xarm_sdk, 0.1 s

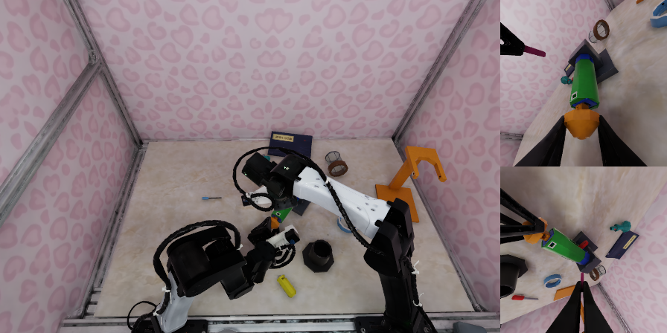R 349 -20 176, 47 -18 -86, 87 22 43, 4. L 296 11 68, 91 -34 -23, -40 -58 -71, 43. Camera -108 85 871, 63 -1 -78, -1 -100 0
right.set_servo_cartesian([349.1, -20.3, 176.0, 153.5, 15.5, 96.8])
right.set_gripper_position(36)
left.set_servo_cartesian([296.2, 11.3, 68.0, -108.1, -41.7, -98.1])
left.set_gripper_position(394)

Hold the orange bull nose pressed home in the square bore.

right.set_servo_cartesian([349.0, -20.4, 175.9, 153.5, 15.4, 96.9])
right.set_gripper_position(0)
left.set_servo_cartesian([296.8, 6.9, 63.7, -108.4, -41.7, -98.5])
left.set_gripper_position(0)
